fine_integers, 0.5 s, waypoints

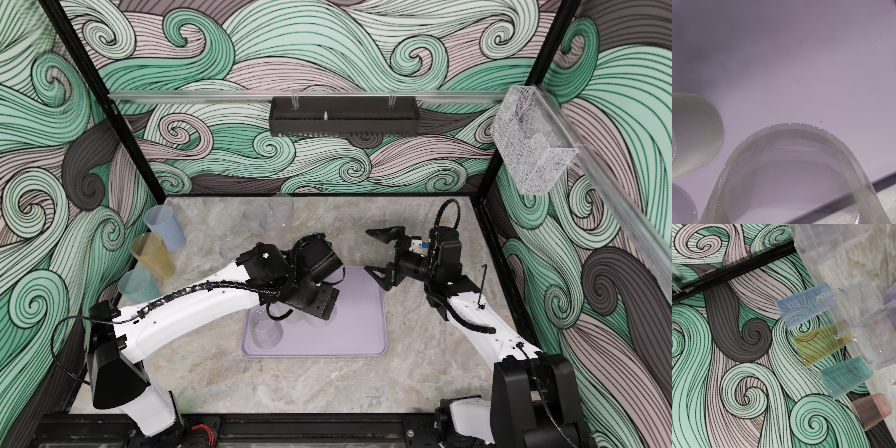R 342 -135 223, 53 81 -25, -42 0 -91, 96. L 231 -8 196, 34 -20 -92, -40 -91 5, 70. Camera -129 -58 877, 65 0 -76, 0 -100 -1
34225,-13471,22251,-16283,8196,-1505,9580,23113,-816,19566,28942,-5899,5699,7033

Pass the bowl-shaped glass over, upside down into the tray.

34219,-13457,22252,-16268,8201,-1514,9680,22733,476,19085,29557,-5898,5392,5530
